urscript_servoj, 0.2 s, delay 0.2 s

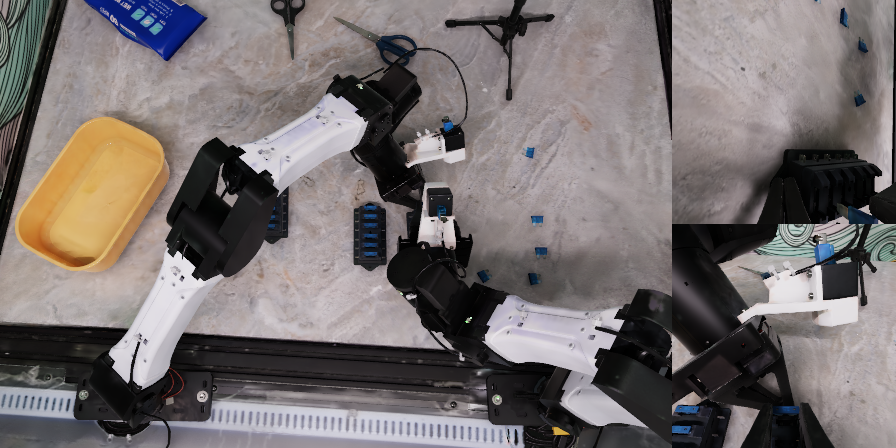R joints 57 87 20 28 50 30, 272 -117 70, 92 2 -38, 3 -100 2, 17. L joints -41 145 118 -58 44 28, 299 -115 19, -40 -57 -72, -82 -12 56, 0. Camera -2 -5 845, 31 3 -95, 1 -100 -3
servoj([0.9988, 1.5098, 0.3556, 0.4953, 0.8713, 0.5189]) # right
rq_move(206) # right
servoj([-0.7180, 2.5284, 2.0573, -1.0086, 0.7703, 0.4970]) # left
rq_move(255) # left

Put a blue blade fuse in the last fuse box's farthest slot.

servoj([0.9969, 1.5172, 0.3325, 0.5256, 0.8618, 0.5157]) # right
rq_move(248) # right
servoj([-0.7138, 2.5546, 2.0331, -1.0057, 0.7188, 0.4960]) # left
